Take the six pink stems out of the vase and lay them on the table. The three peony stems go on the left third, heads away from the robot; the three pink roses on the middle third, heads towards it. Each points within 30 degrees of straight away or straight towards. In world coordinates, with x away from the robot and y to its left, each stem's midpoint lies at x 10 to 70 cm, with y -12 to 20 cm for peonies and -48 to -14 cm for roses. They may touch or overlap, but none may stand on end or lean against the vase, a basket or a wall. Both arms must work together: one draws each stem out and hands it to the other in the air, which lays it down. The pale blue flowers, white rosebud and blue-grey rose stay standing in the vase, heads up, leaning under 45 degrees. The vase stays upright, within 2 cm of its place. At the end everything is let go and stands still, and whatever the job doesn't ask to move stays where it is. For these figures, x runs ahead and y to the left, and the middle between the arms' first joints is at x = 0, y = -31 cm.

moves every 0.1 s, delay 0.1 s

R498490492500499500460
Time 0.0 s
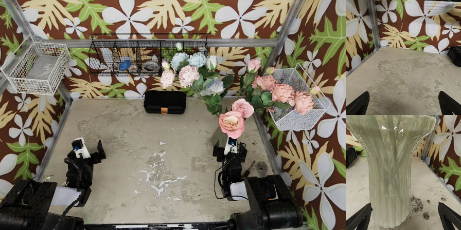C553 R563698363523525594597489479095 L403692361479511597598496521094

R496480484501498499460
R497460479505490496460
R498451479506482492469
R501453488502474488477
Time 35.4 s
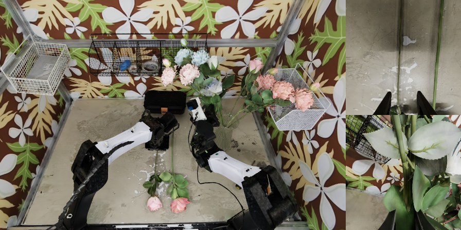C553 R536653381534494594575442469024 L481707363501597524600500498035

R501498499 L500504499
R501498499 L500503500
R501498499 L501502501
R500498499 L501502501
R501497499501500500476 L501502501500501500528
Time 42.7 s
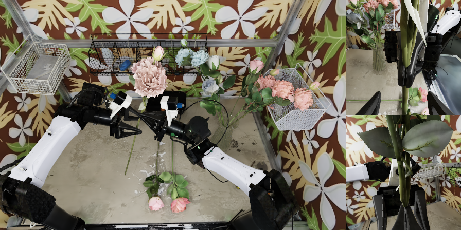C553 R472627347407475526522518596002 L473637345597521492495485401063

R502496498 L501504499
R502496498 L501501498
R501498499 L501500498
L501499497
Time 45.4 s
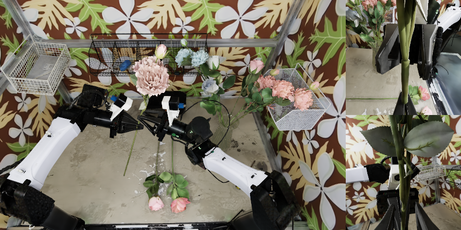C553 R474628347407475526522517596030 L473638344597523492495487401002

R543508493497507502500 L488510502498495502499
R560506495495519504500 L470525501494488507499
R569505500493528507500 L452538502491481511499
R569506509490537508500 L438549501489476515499
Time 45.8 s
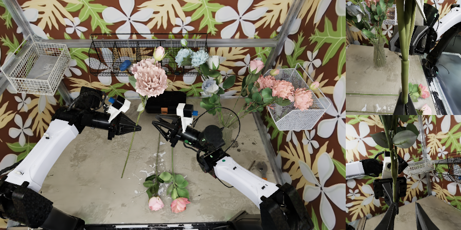C553 R490633345412475541536521591030 L466643344597526500504483401001

R565510519487541508500 L433555500488474517499
R558515526485541507500 L433558499486473518499
R556521528483540505500 L432561498485473519499
R555523526484538504500 L431560499484473520499
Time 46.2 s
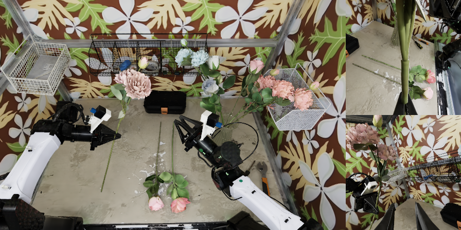C553 R507634348435474572564532569030 L445658345588542523536475410001

R555522522485537504500 L430560499484473520499
R556522519486535504500 L429559500483473521499
R556522517487534503500 L428558500482473522499
R557522515487534504500 L426556502481473523499
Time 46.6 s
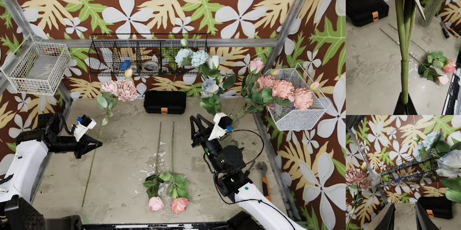C553 R521638353464482591581541541030 L423674346568562539565473429001

R559522513487534504500 L425557504478472524499
R562522512487536505500 L422559506475470524499
R564521510487538506500 L420559508474469525499
R568521509486541507500 L418556511475468527499
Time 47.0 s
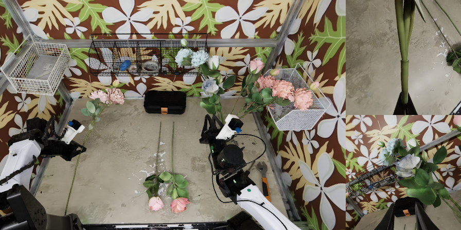C553 R536643357496492600589546507030 L401690348542583537586477455001

R572519509486544507500 L416551514477468528499
R574516510486546507500 L420551514480469528499
R574515509487546507500 L423554511481470526499
R562513507490537506500 L439551507485475521499
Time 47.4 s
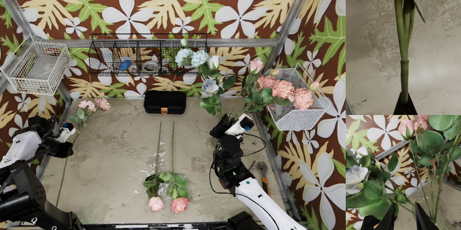C553 R556649363538507592580547463030 L379706352512597523598492483001

R550511505493529505500 L451545505489480517499
R534507503496518504500 L466535503494486513499
R523502504498512503500 L475528502497490510499
R515499504500507503500 L482523500498493506499
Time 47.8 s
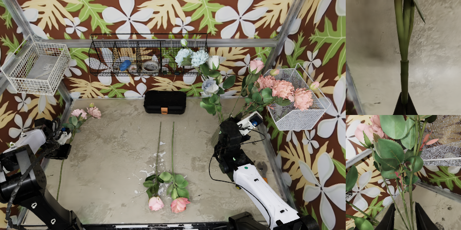C553 R568653366558515580568545442030 L369717354497599515600504496001

R510497505501505502500 L488523497498494504499
R506496503501503502500 L492520493497495502499
R504495502 L494517491497495501499
R503493501 L494514491497496501499
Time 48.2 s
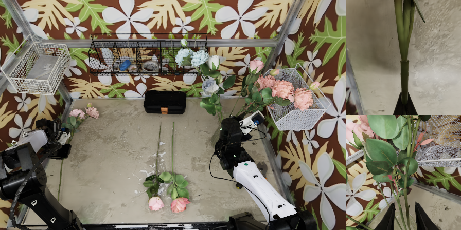C553 R570654367560516578566546440030 L367720355494599516600507498001

R503493501 L495513491497496501499
R502494501 L495513490496496501499
R502494501 L496512490496496501499
R502496501 L496511492496496500499
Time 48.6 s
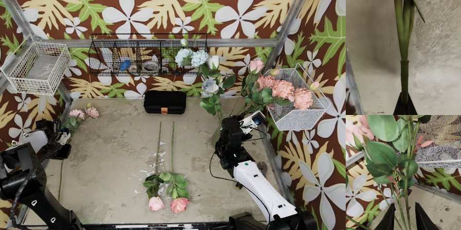C553 R570652367560515578565547441030 L367721354493599515600507499001

R502499500 L498507494497497500499
L499503498
hold
hold
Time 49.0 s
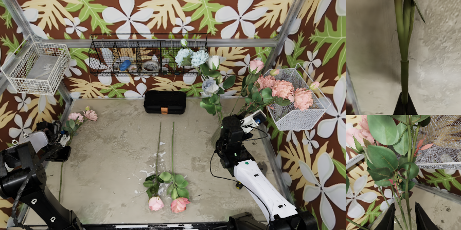C553 R570652367561515578565547440030 L366723353493599513600507502001

hold
hold
hold
R507500506 L501500500500501500535
R513501512 L501500500500501500535
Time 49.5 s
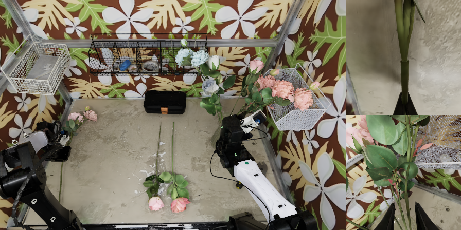C553 R571652367562516577564547439030 L366723353493599513600507502012

R517501519 L501492499500501500523
R514499523501497500500 L502484498
R509496522502495500500 L503470497
R505494519503495500500 L503455497
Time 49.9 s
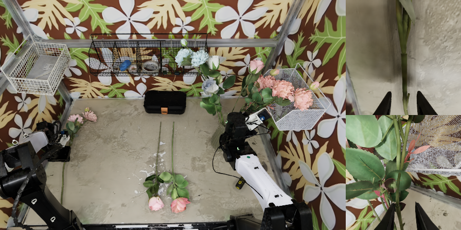C553 R578655372565518574561546436030 L366723352493599511600506502035

R502494516503495499500 L502448499
R500494514503495499500 L502448498
R498494510502495499500 L503465495
R496493507502496499500 L504480493
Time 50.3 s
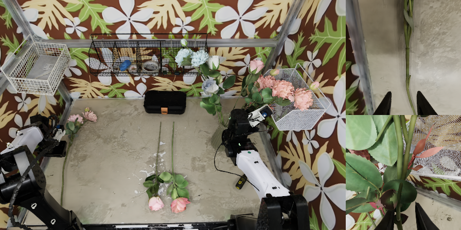C553 R580655376564518575562546436030 L366710354492599514600508502035

R495493505503496499500 L504489494
R496494504502497499500 L503490496
R496495504502497499500 L501489500
R496496504501497499500 L500490502
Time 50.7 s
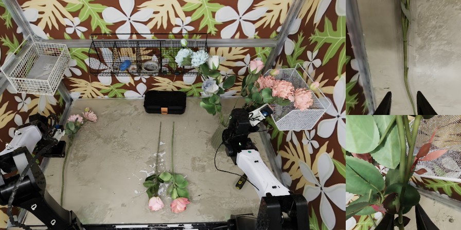C553 R580654376563517575562547437030 L367709351493599511600507502035

R496497503501497499500 L499494503
R497498503 L499498502
R498498502
hold
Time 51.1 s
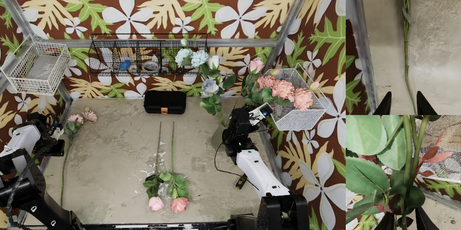C553 R580653377562516577564547439030 L366707352492599513600508502035

hold
hold
hold
R500500500500500500470 L500501500500500500529
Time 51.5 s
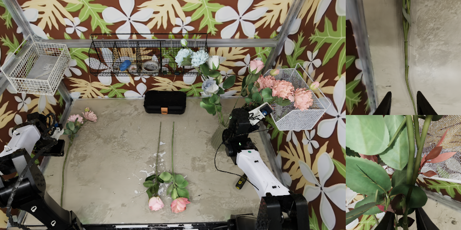C553 R579653377562516577564547439030 L366707352492599513600508502035

R499500500500500500470 L500502500500500500529
R499500500500500500488 L500502500500500500516
R499499500
R502492499 L507498499501502498500
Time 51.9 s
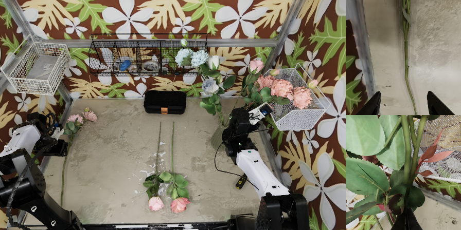C553 R579654377561516578565547440003 L366707352492599513600508502063

R504485497 L513495498502503495500
R507469493 L528486495506507490500
R510457489500500500498 L543478493509511485500
R513443483501501499498 L561470490512516479500
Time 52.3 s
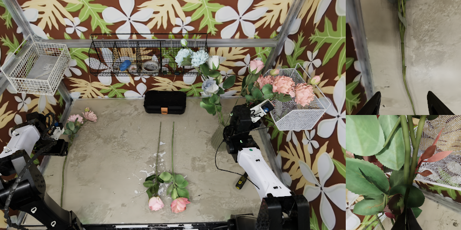C553 R581647377562515577564547439003 L370703352497598518600503498063

R513436480 L572466489513520474500
R512437479500502498498 L579466488513522470500
R510441480498502498498 L582466487514523468500
R510446479497504498498 L585465486514524467500
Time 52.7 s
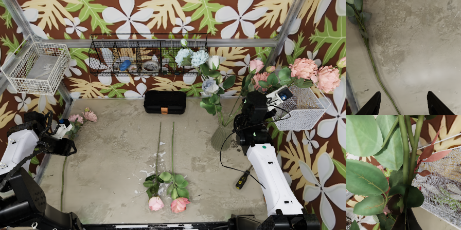C553 R585623373564510576563550441003 L390691350523592531596484477063

R511448477497506498498 L587462485515525466500
R512451473498509498498 L587459485515525465500
R514456472498512498498 L586457484516525465500
R514464469499515498498 L577460485514522468500
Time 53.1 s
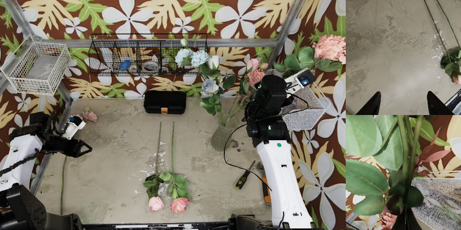C553 R588601366568504573561553441003 L414679347555576536580465451063

R513469467499517498498 L568463487512519470500
R510478469499516498498 L552470491509514476500
R509483473499515498498 L540477495508511480500
R505494483498510499498 L525484497505506486500
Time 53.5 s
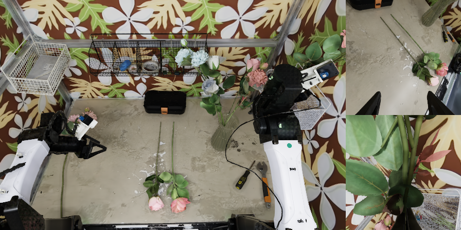C553 R591589358578499563553555435003 L431670344574559532562457434063

R503501491497507499498 L515490498503503490500
R502505496496504500498 L509493499501502492500
R500505498497502500498 L507495499501501494500
R500505499497501500498 L506497498500501494500
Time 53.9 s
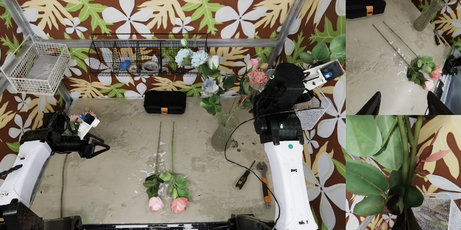C553 R592588356581499559550555432003 L434668344577555532559456432063

R500504499 L506497498500501495500
R500504499 L505497498500501496500
R499504499 L504497499501501497500
R499502500 L502498499
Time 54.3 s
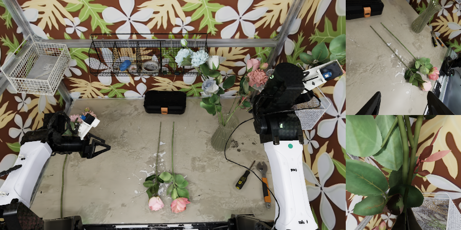C553 R592589356581500558549553431003 L435667344580552531557454432063

hold
hold
hold
hold
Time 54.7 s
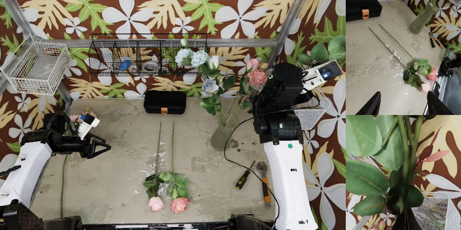C553 R592589356581500558549553431003 L435667344580551531556453432063

R486501498500491500498 L507497499501502498500
R472502496500481499498 L514492498503505495500
R452504493501467499498 L524486497505508491500
R440504491502458499498 L530480497506509488500
R430506494503452499498 L534476497507510486500
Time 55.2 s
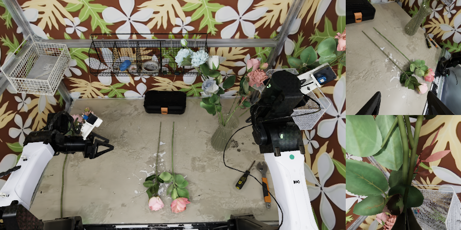C553 R581590352566500576565552444003 L441664343585544527548452426063

R424511499502449499498 L536473499508511484500
R419519505501447498498 L536471501509511483500
R415523507500445498498 L536469502510511483500
R412525506501445499498 L536466504510512482500
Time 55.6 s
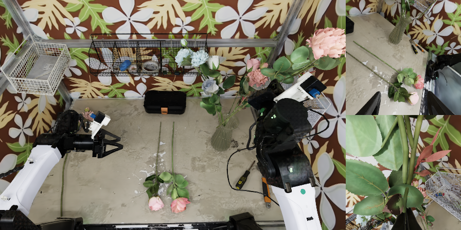C553 R561594349523498597584551482003 L453658341594529518531452418063

R410523503503444500498 L537463505511512482500
R407521500506443502498 L535462507511511482500
R406518498509443503498 L533463509511511483500
R404514496511443505498 L530464511511510484500
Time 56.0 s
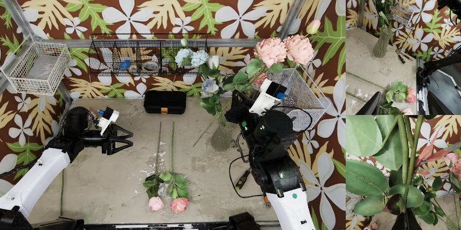C553 R538607351472501596583551524003 L465649340599511507511455411063

R404510494513443506498 L528466513511509485500
R406508493514444506498 L525470513509508486500
R409508492515445507498 L523470512509507487500
R417507491514450507498 L519472511509505488500
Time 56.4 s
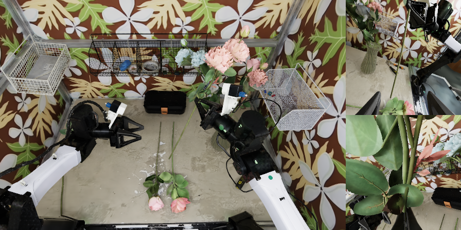C553 R510618354427496568556553564003 L473641343600498495495461408063

R426504488514454507498 L517472510508504489500
R447493483515464508498 L517472509508502490500
R463488483514472507498 L518474508507500492500
R482481483513483507498 L524478505506498494500
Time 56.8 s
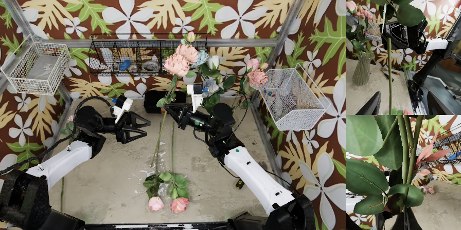C553 R490626355407490536526552581003 L479637343599491487484466407063

R493478484511490506498 L531483507504496495500
R499478487509494505498 L534488510502494496500
R500483491506496503498 L533493515500492497500
R497487491504496502498 L528497514499493498500
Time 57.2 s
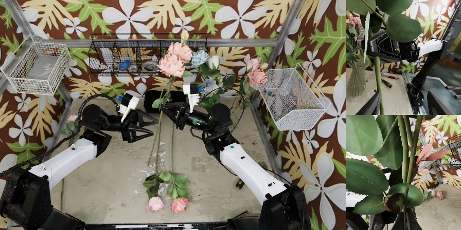C553 R490623354406485531521547586003 L485632341598489485483471406063

R493489489503495502498 L524499511499495498500
R491491486502494502498 L520500508499496499500
R490491486502493502498 L518500508499497499500
R490491485502493502498 L518500507498497499500
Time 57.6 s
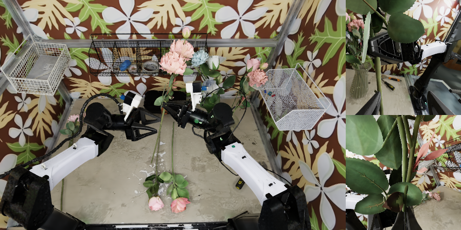C553 R491623355407484533522547586003 L486632342599489487484471405063

R490492485502493501498 L517500507498497499500
R490492485502493501498 L517501507498497499500
R490492485502493501498 L517501507498497499500
R490492485502493501498 L517501507498497499500
R490492485502493501498 L517501507498497499500
R489492485502492501498 L516501507498497499500
R490492485502492502498 L516501507498497499500
R490492485501493502498 L516501507498497499500
R490492485502493501498 L516501507498497499500
R490492485502493501498 L516501507498497499500
R489492485502493501498 L533504521495497499470
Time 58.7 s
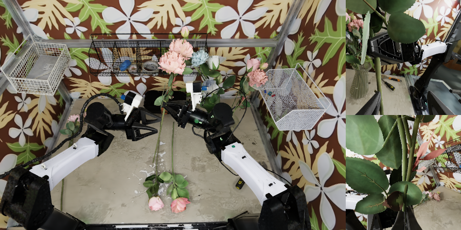C553 R491622355407484533522546586003 L487632343599489487485471405063

R490492485501492502498 L551508535491498500470
R489493485501493501498 L548507530492499499483
R486495482500490501497 L537506519493497499500
R479496474500486500497 L523507512493495500500
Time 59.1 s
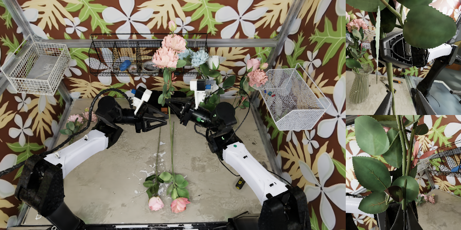C553 R494622358409483538527546585004 L494632348598489484481470407033

R479495474501486501498 L519506513494494500500
R479496474501486501498 L519506513494494500500
R479495474501486501498 L519506513493494500500
R479496474501486500498 L519507513493494500500
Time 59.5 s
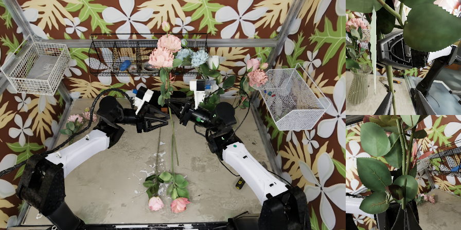C553 R493622358409483538527546585003 L495632348598489484481470407033

R480496474500486500498 L519507514493493500500
R480496475500486500498 L518507514494493500500
R480496475500486500498 L518507514494493500500
R487495482501490501498 L515505513495494500500
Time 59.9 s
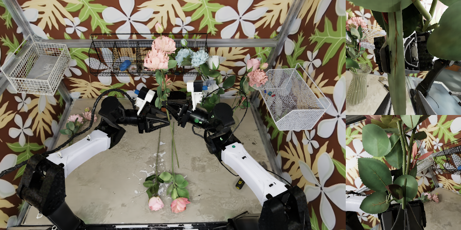C553 R488622352405484527517546587003 L499634347598489483480466408033

R501495497 L504501517497493499500
R503494501 L500499516498493499500
R502495499 L499500514499494499500
R501495498 L499500512499495499500
